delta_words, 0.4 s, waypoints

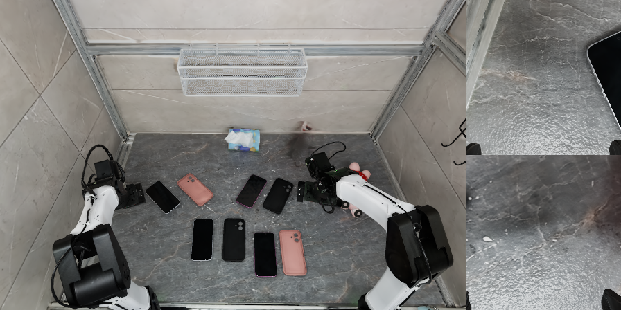R 293 821 477, 11 93 34, 98 -5 -18, 91. L -368 800 451, -15 91 38, 93 0 36, 90. Camera 899, 0 77 63, 100 0 0

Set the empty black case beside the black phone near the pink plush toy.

R right 3 up 20 away 4 tipaway 3 ccw 2 tipleft 2 open 1 L open 1
